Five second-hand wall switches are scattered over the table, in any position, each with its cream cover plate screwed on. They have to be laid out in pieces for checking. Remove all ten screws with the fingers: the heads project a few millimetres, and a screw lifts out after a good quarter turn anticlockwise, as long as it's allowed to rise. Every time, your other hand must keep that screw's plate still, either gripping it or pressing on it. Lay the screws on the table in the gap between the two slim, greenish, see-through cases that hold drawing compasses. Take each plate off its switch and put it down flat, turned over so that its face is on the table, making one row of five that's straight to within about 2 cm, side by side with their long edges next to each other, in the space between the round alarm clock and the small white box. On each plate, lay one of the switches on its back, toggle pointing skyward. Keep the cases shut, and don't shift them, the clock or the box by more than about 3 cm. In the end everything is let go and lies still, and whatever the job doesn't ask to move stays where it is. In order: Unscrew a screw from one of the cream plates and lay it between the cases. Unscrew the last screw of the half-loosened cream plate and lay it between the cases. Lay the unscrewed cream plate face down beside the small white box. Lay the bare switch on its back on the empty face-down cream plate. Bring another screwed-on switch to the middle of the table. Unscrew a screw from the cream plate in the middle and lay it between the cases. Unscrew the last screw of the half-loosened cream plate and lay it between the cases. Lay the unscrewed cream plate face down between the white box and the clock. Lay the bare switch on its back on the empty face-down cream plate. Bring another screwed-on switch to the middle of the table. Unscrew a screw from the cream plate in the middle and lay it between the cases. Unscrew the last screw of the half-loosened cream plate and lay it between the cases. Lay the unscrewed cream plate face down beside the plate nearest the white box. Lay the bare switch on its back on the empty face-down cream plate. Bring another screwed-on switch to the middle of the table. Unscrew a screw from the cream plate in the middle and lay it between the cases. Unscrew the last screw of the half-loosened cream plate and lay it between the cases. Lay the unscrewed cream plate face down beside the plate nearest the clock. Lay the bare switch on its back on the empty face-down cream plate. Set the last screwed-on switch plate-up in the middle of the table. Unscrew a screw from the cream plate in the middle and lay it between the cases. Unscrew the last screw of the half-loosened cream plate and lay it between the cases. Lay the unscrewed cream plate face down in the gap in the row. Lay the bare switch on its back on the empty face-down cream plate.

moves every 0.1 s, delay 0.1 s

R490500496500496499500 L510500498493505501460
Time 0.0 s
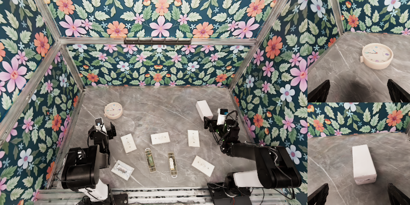C551 R591701384487537592599511509092 L429702371472526592596505527092

R480501493500491499500 L520501497487509503460
R469502488500489499500 L529499496484511504460
R459501484501488498500 L533501497483512504469
R455500482501489498500 L533510494480511504480
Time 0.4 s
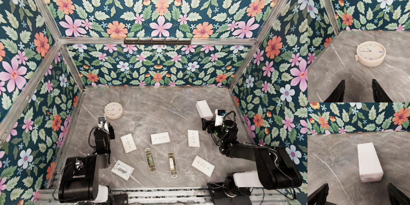C551 R583702381479538590598511518092 L436699370480533592598510518028

R470498488502494498500 L522515493482507503495
R475498490502496499500 L521513492483507503500
R473499489501497499500 L522509492484507504500
R464499485501494499500 L527503493484508504500
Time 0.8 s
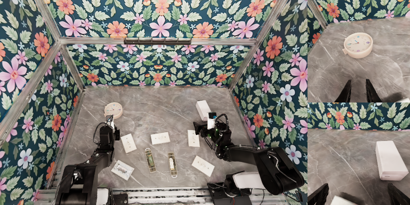C551 R573702378472538588596508527092 L444702369487546588599513508023

R473498489502497500500 L520500495488506504500
R476498490501498500500 L518501494487505504500
R473499489501498500500 L519504492486505505500
R464499487501496500500 L525501492485507505500
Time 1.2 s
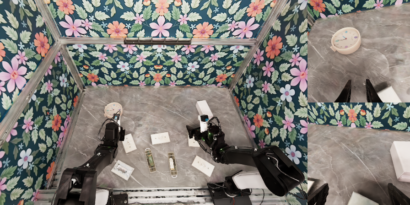C551 R562703373465538585593507536092 L452702368493556583599516498023

R474499492 L518499493489505504500
R474498494501498500500 L516500492488505505500
R469494496503498501500 L518502491486505505500
R459493492503495501500 L524500492485507505500
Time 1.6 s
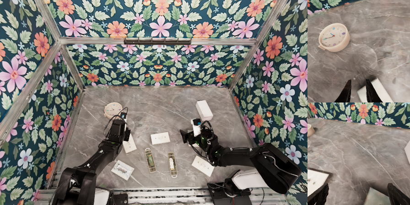C551 R552705367460540582590505542092 L460702366498565576598518488023

R469493495503497502500 L518501494488505504500
R470492498503497503500 L519506491485506505500
R466494500503497503500 L522508488483507506500
R461495499503495503500 L526505490483508505500
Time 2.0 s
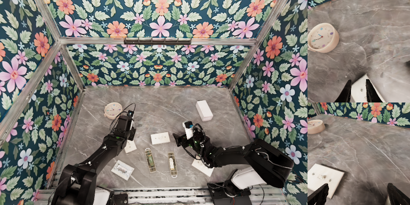C551 R541706364454541579587503549092 L469701365502573569596519477023

R465498503503494503500 L531504489482509505500
R472500509503493503500 L533505486479510506500
R479498510503495503500 L526506486482508505500
R482497509504495503500 L527506484480508505500
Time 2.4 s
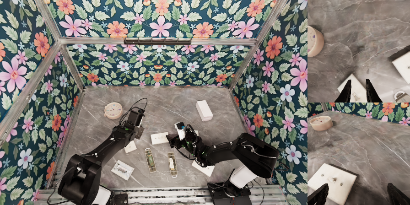C551 R532710363449543575583502555092 L480700365506582557591519464023

R485494510504497504500 L529507482478509506500
R488494510504498504500 L524505486481507505500
R491493508503499503500 L528506483480508505500
R493490506504499503500 L528507479478509506500
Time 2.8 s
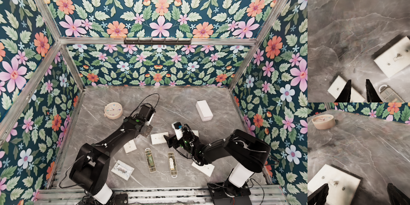C551 R529712365447542574582502557092 L491700363508590544586516452023

R494490505503499503500 L523506483481507505500
R494491505503499503500 L524508481481508505500
R494492505503499503500 L519510479481508506500
R495493504503499502500 L521509483482508505500
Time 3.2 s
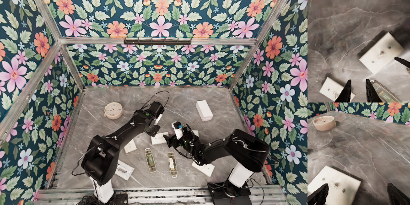C551 R528711365447541574582503558092 L501701362508595529581511443023

R497496502 L514509483485507504500
R499498501 L507511483485507505500
L504512486486506505500
L505513488486507505500
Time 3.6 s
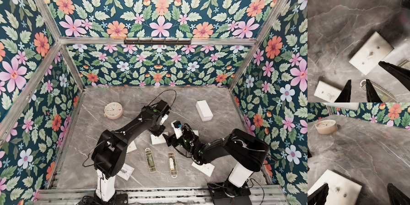C551 R527709366445538574581503558092 L506703360507598519577506437023

L504514487487507504500
L502511486488506504500
L500510488491504503500
L499510490493503503500
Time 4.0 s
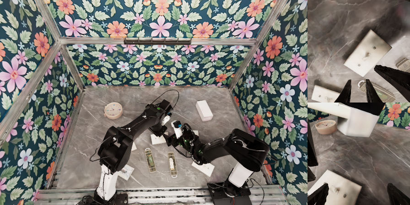C551 R527709366445538574581503558092 L509707359506599510574503433023

L498511490494502503500
L498511491494502503500
L498510491495502502500
L498509491495501502500
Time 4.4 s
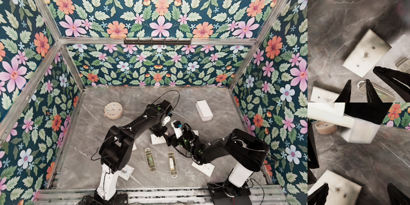C551 R527709366445538574581503558092 L509708359505599509573502432023

L497508491495501502500
L497508491495501503500
L497508491495501503500
L497507491495501503500
